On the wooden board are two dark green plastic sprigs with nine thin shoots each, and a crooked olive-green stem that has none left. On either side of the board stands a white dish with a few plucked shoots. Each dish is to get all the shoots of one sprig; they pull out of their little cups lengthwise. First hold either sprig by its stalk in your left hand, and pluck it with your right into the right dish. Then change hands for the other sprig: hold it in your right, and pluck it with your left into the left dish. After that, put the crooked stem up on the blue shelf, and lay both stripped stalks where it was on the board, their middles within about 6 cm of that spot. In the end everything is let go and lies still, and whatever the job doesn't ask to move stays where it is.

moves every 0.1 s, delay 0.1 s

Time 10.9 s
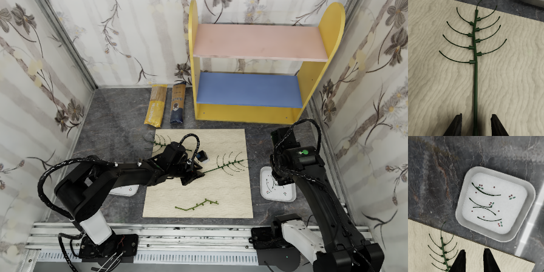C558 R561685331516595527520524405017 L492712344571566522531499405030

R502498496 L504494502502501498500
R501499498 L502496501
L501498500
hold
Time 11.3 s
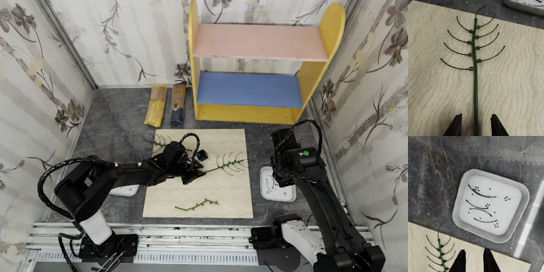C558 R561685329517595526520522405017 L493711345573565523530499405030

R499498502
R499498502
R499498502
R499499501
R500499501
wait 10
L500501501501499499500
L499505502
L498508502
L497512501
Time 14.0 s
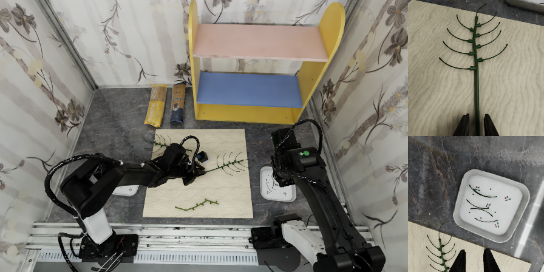C558 R561685330517595526520523405017 L494713345574563524530501405010

L494517496
L493517496498499502500
L493517496498499502500
L494515496
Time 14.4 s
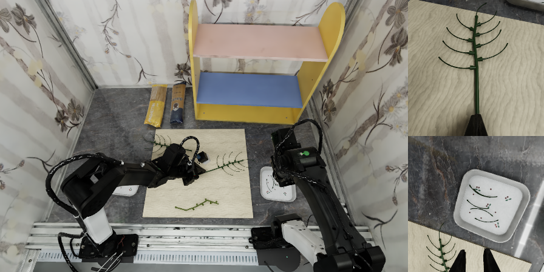C558 R561685330517595526520523405017 L493714345574563524530501405000

L495512497498499502500
L495511497497499503500
L494511496497499503500
L494511496496499504500
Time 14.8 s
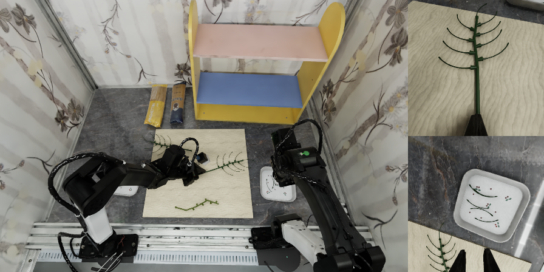C558 R561685330517595526520523405017 L494715346575561525530502405000

L494511496496499504500
L496496498497499503500
L498482501497500503500
L493485497496500504526
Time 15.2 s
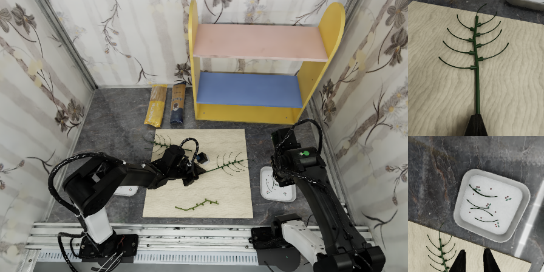C558 R561685330517595526520523405017 L494715346575561525530502405000

L489489492497500503526
L495493496500500500518
L503492502504500496500
L505497504504500497500
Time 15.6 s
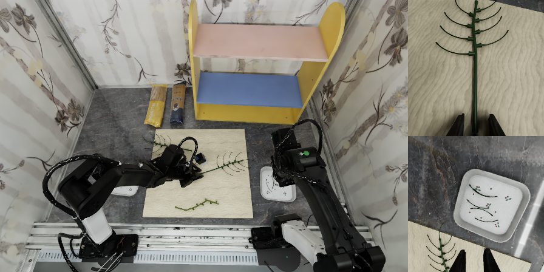C558 R561685330517595526520523405017 L490716344571567522531498405025

L504502503503500498500
L504505502
L502509500
L501509498
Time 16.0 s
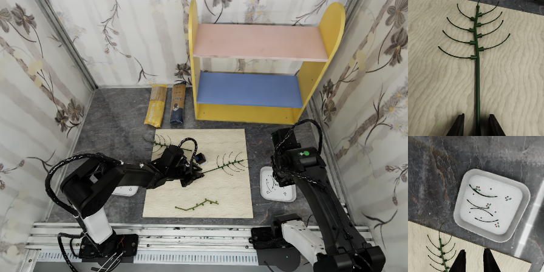C558 R561685330517595526520523405017 L491716345573564524531500405025

L499508497
L498508495
L498508495497501502500
L498508495497501502500
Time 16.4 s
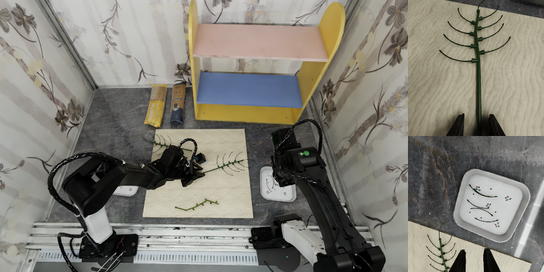C558 R561685330517595526520523405017 L492716345574562525531501405025

L498509495497500502500
L498509496498500503500
L497509495498500503500
L497509495497500503487
L497510495497500503487
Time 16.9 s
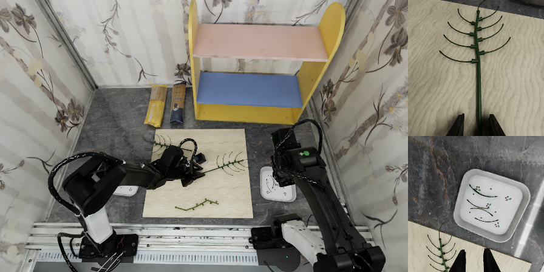C558 R561685330517595526520523405017 L492716345575562525531501405023

L497510495497500503480
L497510494497500503487
L497510493496501503500
L497510493496500503500
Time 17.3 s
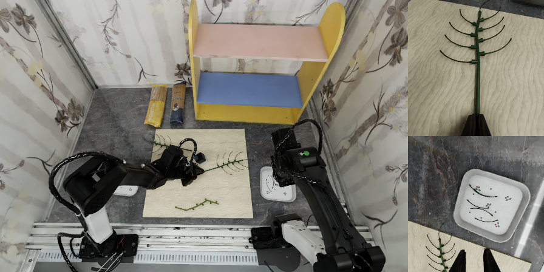C558 R561685330517595526520523405017 L492716346575561526532502405005

L497510493496500503500
L497510493496501503496
L496510494496500503496
L496510494496500503496
L497510493496501503496
L497510493496501503496
R498501498499502501500 L499502496496501503496
R497501497499504502500 L501494499496501504496
R496499495499507503500 L500483499495500504496
R494497494499509504500 L499472498495499505496
R492495495499510505500 L501456495498495502496
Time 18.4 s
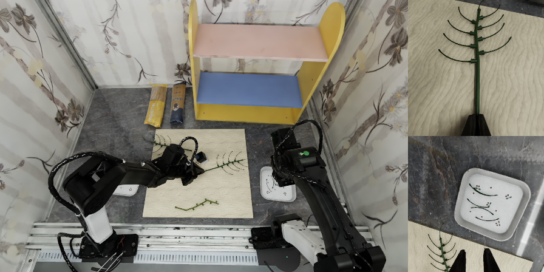C558 R560684330516595527516524404017 L491716346572566523531499405005

R490495497500511505500 L506439494501491499496
R489498496499511506506 L517436482506487493497
R489501495498511506506 L527436470510485488497
R490503494497511506506 L533444455510485485497
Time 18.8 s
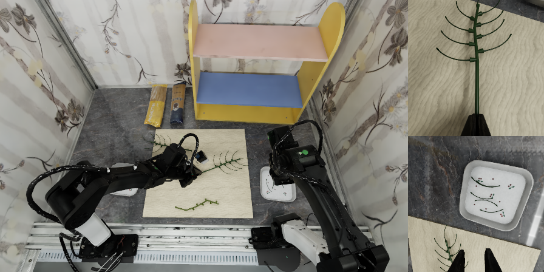C558 R557682330514595528509527404021 L491708340566570527539499408004

R489503494497510506500 L532451449509484484497
R489503494497509505500 L534450452509485483497
R490503494497508505500 L534448456509487482497
R493502495497506504500 L533442470508491480497
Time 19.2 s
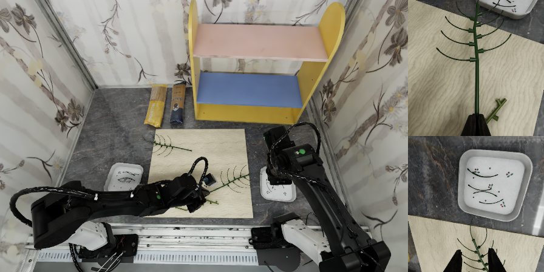C558 R554682330510596527500527404025 L498705317565568533543503410004

R495502495496504503500 L532439480506494480497
R499512497494503498500 L523461494504498484497
R504523499491502494500 L517482502503502488497
R505521499492502494500 L516483503502502488497
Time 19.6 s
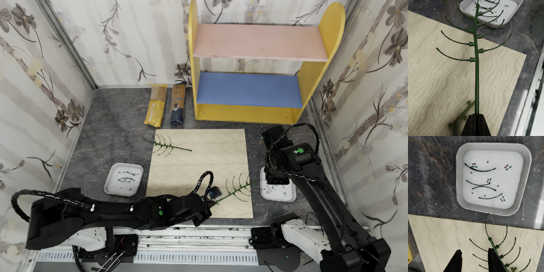C558 R552683330509596525497525403025 L502702309567565537545504411004

R506516498494502495500 L516481501502502489497
R505509497497502496500 L517472502503502487497
R505506496498502497500 L519466502503502486497
R505506495498502497500 L519467502503502486497
